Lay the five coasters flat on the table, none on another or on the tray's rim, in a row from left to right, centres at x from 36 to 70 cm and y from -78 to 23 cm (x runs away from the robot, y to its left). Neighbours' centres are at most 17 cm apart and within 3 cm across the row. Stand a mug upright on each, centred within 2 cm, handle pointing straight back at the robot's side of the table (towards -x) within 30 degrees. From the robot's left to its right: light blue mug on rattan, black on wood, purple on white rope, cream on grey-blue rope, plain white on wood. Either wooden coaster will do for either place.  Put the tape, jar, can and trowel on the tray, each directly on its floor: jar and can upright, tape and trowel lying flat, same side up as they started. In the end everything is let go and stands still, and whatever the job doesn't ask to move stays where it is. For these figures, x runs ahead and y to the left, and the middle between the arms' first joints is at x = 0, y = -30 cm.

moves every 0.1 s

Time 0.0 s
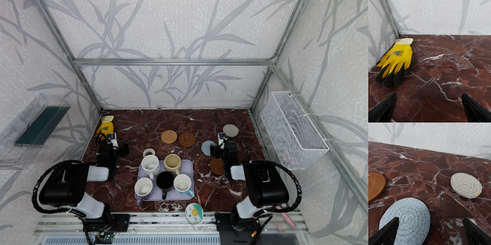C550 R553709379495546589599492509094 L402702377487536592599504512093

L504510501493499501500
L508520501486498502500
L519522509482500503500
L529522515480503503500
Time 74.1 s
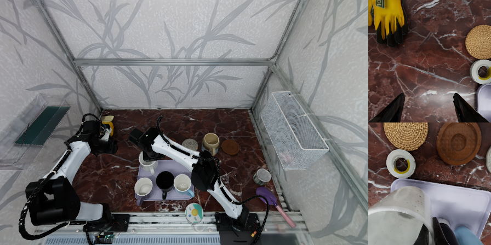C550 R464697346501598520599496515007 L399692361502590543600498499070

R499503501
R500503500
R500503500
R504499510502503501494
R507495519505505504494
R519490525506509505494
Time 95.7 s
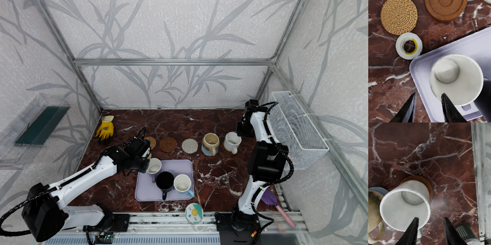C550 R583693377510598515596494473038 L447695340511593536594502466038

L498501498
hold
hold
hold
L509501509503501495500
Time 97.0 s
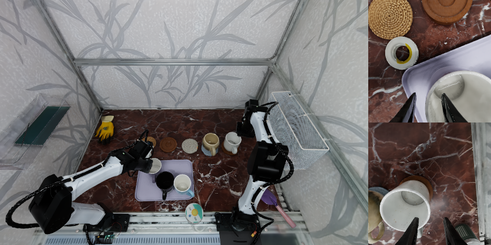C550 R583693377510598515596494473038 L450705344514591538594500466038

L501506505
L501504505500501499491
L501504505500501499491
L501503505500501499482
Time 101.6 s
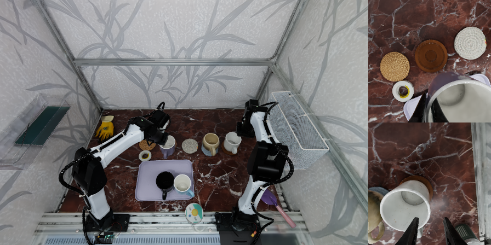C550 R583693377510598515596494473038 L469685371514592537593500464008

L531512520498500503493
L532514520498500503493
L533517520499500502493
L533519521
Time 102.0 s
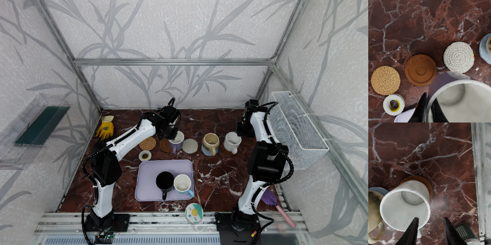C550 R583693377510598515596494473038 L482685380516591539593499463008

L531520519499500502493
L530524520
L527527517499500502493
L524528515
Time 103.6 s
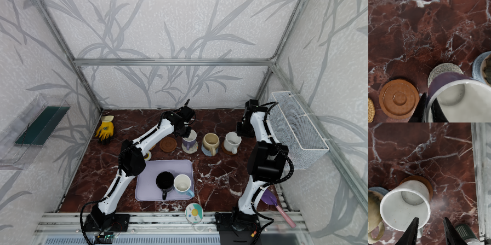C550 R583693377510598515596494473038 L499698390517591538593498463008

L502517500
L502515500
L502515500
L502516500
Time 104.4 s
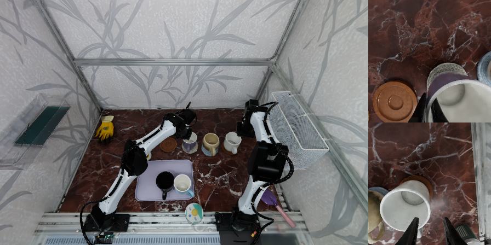C550 R583693377510598515596494473038 L499703390515592536593500462008

L499496500
L499496500
L499496500
L499496500
L500496500
L500496500
L500496500
L500496500
L503496501502500498493
L506495502503500498493
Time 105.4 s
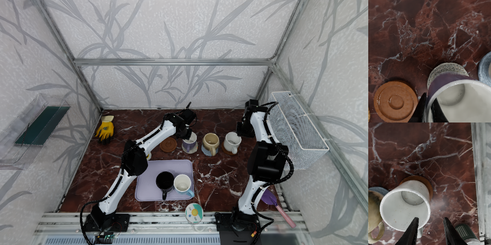C550 R583693377510598515596494473038 L499703390514592536593501462008

L506498502503500497493
L507500500503500497493
L504502498501500498493
L501502497
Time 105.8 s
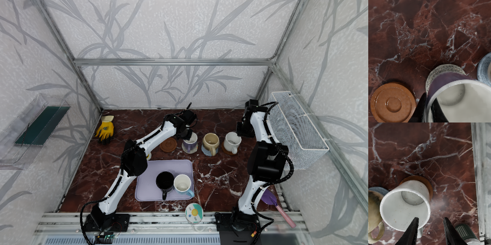C550 R583693377510598515596494473038 L500704390515591537593500462008

L500503496499500500493
L500503496499500500531
L500503496499500500531
L500503496499500500522
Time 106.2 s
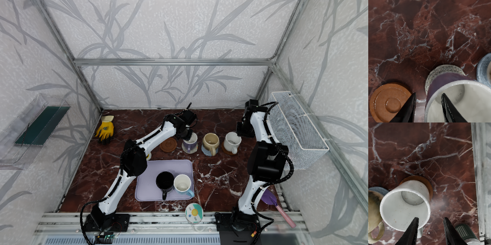C550 R583693377510598515596494473038 L500704391516591538593500462037

L499503496
L498505495
L498506494
L498507495498501502500
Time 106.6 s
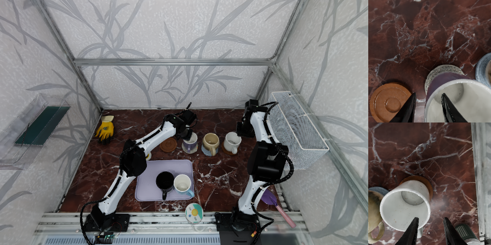C550 R583693377510598515596494473038 L500703390516591538593499463038

L499505496
L499503497
L498503498
L498502499
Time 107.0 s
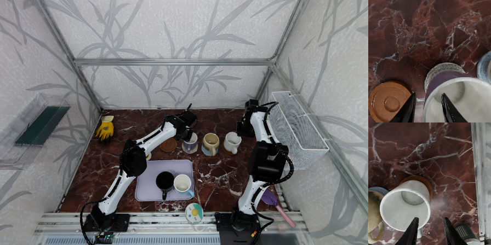C550 R583693377510598515596494473038 L500705389515591537593500462038

hold
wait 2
L494493493498500502500
L488487486496500504500
L491473479495500502500
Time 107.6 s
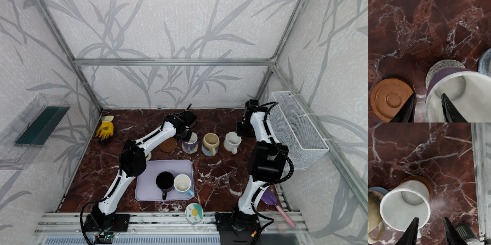C550 R583693377510598515596494473038 L499703388514593535593501462038

L496461476496501499500
L501451476499506494500
L504445476502510490500
L496456469500513492500
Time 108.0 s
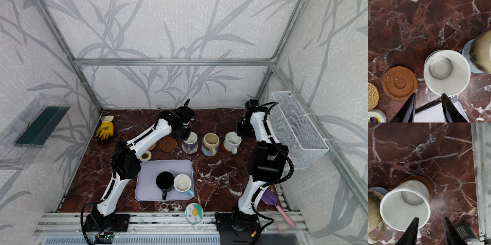C550 R583693377510598515596494473038 L498690382519592534591497459038

L491471465499515495500
L491488468497515497500
L490499468497515498500
L490502468497515498500
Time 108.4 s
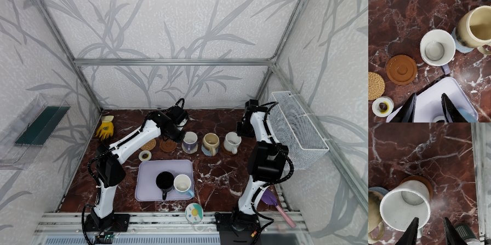C550 R583693377510598515596494473038 L492681369527592529584493446038

L492503474498513498500
L491501474499513498500
L490503473500513497500
L488507473499512498500
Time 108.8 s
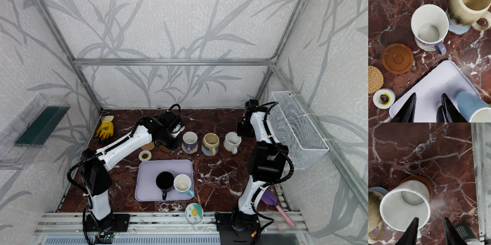C550 R583693377510598515596494473038 L486681358530593523577491436038

L488507471499513498500
L489507471500515497500
L488510470500515497500
L487511468500516497500
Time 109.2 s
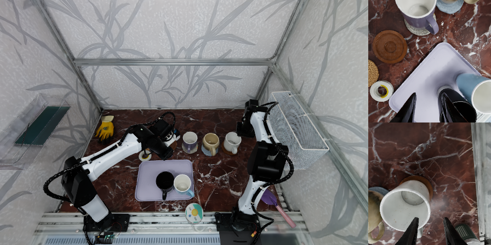C550 R583693377510598515596494473038 L479683347533593518568490427038

L487511468501516496500
L487512469501515496500
L494508480500511496500
L496507486500509497500
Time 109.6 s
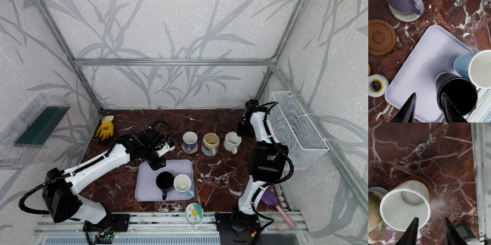C550 R583693377510598515596494473038 L474685337537592515558490419038

L497508489500508497500
L493512485499507498500
L493510486499507498500
L496507490500505498500
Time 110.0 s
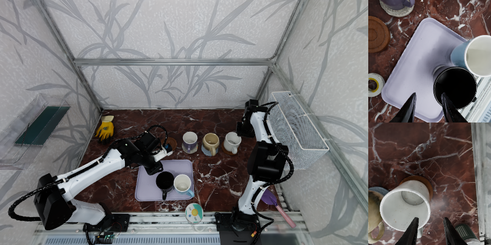C550 R583693377510598515596494473038 L471687332539591513552490415038

L498507493500504498500
L498507494499504499500
L498507495499503499500
L498507495498503499500
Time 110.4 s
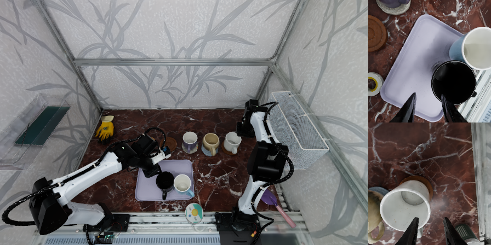C550 R583693377510598515596494473038 L469687330540591513550490414038

L497507494498503499500
L499506496498502499500
L500506498
L501506500
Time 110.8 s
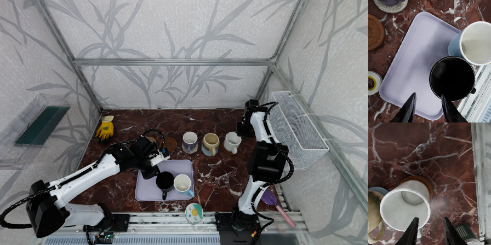C550 R583693377510598515596494473038 L468688328540591512548491413038

L501506500
L502505501
L502505501
L502505501
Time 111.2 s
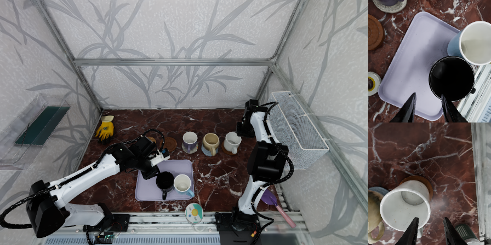C550 R583693377510598515596494473038 L468688328541590512548490413038

L501505501
L501505501
L500504501
L500503500
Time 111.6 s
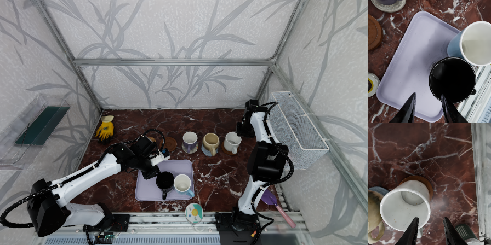C550 R583693377510598515596494473038 L468689329541591511548489413038

hold
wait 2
L506504506503500499500
L511508511507499498500
L516518511506499498500
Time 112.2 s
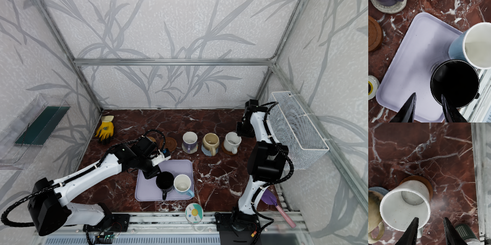C550 R583693377510598515596494473038 L469691330542590512548490413038

L517524511505499498500
L517524507503499499500
L514521505502499499500
L509514501500499500500
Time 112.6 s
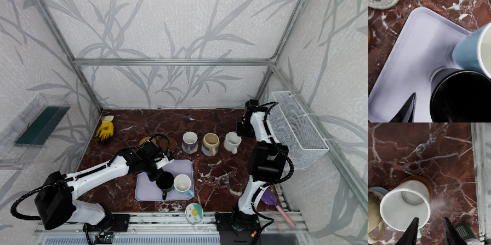C550 R583693377510598515596494473038 L473700330542590512547490412038

L504511498499499501500
L502506497
L502503497
L502500498500499500491
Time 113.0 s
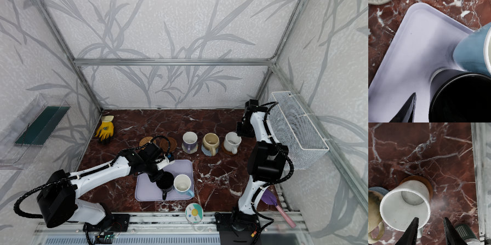C550 R583693377510598515596494473038 L473702330541591511547489413036

L502500499500499500491
L502500499500499500482
L502500499500499500482
L501500499500500501485
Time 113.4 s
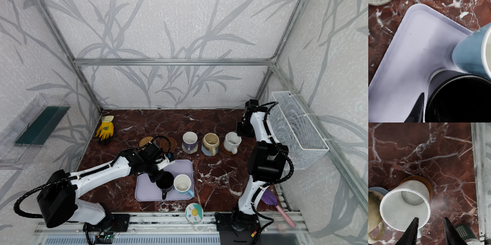C550 R583693377510598515596494473038 L474702330542590511547488413012

L500500500500499501489
L499500501500499501491
L498500501500499501493
L498500501500500501495
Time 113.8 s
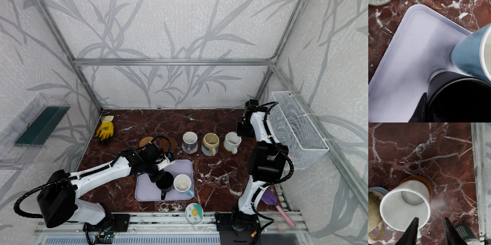C550 R583693377510598515596494473038 L474702330542590510548488413008

L499500501500500501495
L493496496497500502493
L488492490495501504493
L485482491495501503493
L486472494496501502493
L492466503501501498493
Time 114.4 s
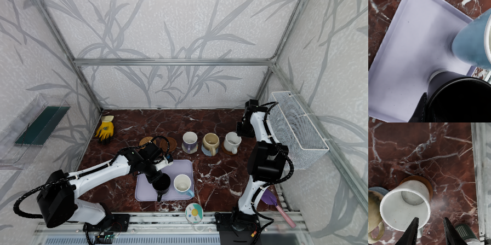C550 R583693377510598515596494473038 L469701327535594505549487414008

L500460513506501494493
L505465512507501492493
L506471509506501492493
L505477505505501493493
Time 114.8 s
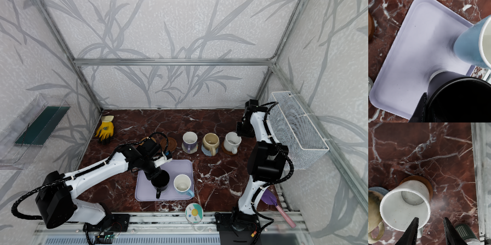C550 R583693377510598515596494473038 L469697330535593508549489414008

L505479503504501493493
L506479504504501493493
L506479504504501493493
L506480504504501493493
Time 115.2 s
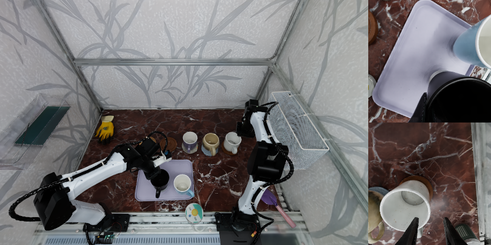C550 R583693377510598515596494473038 L469695330537593510549490413008

L506486503503501494493
L505493500501501496493
L504499499
L503500500
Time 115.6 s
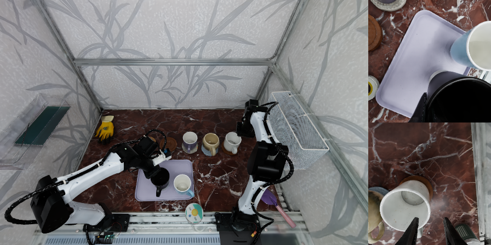C550 R583693377510598515596494473038 L469692330540591511548489413008

L503501501
L502501501
L502501502
L502501501
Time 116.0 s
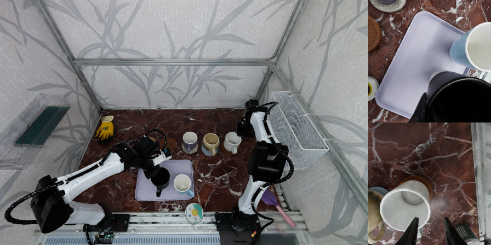C550 R583693377510598515596494473038 L470692330541591511548489413008

hold
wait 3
L499502500
L499502500
L498501503495500501493
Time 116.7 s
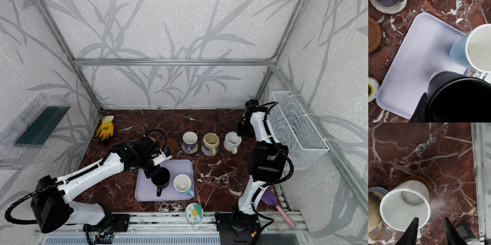C550 R583693377510598515596494473038 L470691331541590511548489413008

L497500507492500501493
L497496521491499502493
L497492531492499502493
L497492528494500502493
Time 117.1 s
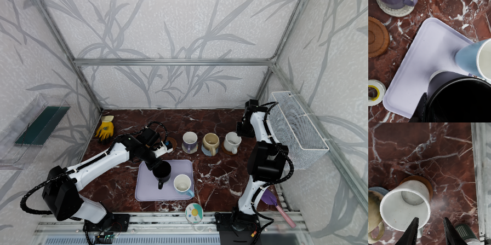C550 R583693377510598515596494473038 L471690340540591507550485415008

L498494527495501502493
L497495525495501502493
L498496530495501502493
L497497523495501502493
